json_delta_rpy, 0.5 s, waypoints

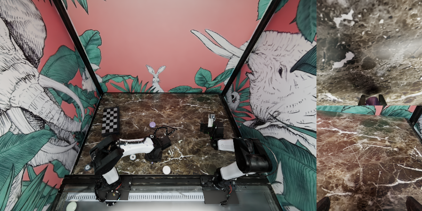R 375 -324 65, 88 -10 -47, -6 -99 10, 93. L 130 78 22, -2 3 -100, -19 -98 -2, 15. Camera -126 53 887, 63 -1 -77, 0 -100 0

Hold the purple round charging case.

{"right": {"position": {"x": 0.0, "y": 0.0, "z": 0.1}}, "left": {"position": {"x": -0.2, "y": -7.7, "z": 2.0}, "rotation": {"roll": -1.3, "pitch": -1.0, "yaw": -28.6}, "grip": 0.12}}
